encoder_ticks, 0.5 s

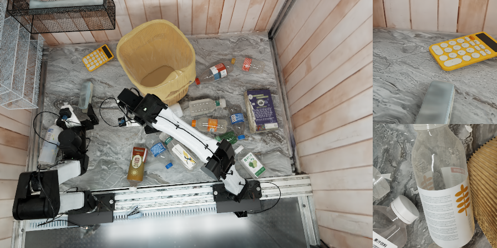R joints 51 118 123 -86 11 -47, 292 2 202, 24 1 -97, 96 12 24, 68. L joints -1 88 15 61 -8 -4, 377 319 126, 98 11 -19, 12 -99 4, 94. Camera 21 -95 1075, 26 -2 -97, -8 -100 0
2631,3388,3447,1075,2175,1518,68,2033,3050,2222,2747,1961,2007,94

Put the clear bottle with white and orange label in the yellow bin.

2674,3521,3549,1048,2216,1434,68,2033,3050,2222,2747,1961,2007,94
